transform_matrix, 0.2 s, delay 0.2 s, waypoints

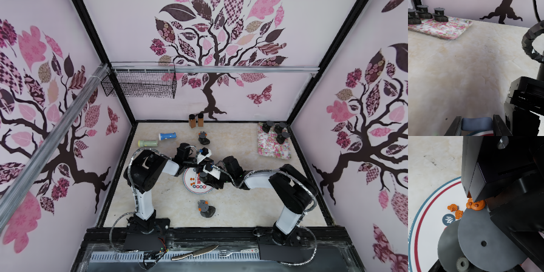R 245 35 58, 13 80 -59, 98 -18 -2, 55. L 315 19 98, 17 -94 -30, -98 -20 8, 29. Camera -145 37 903, 63 4 -78, 7 -100 1
right matrix: 0.119 0.984 0.131 0.245 0.574 -0.175 0.800 0.035 0.810 -0.020 -0.586 0.058; gripper: 0.055
left matrix: 0.133 -0.976 0.171 0.315 -0.284 -0.203 -0.937 0.019 0.950 0.076 -0.304 0.098; gripper: 0.029

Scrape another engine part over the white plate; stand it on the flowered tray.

right matrix: 0.121 0.983 0.141 0.246 0.564 -0.185 0.805 0.037 0.817 -0.018 -0.577 0.061; gripper: 0.014
left matrix: 0.142 -0.975 0.170 0.296 -0.278 -0.204 -0.939 0.042 0.950 0.086 -0.300 0.124; gripper: 0.000
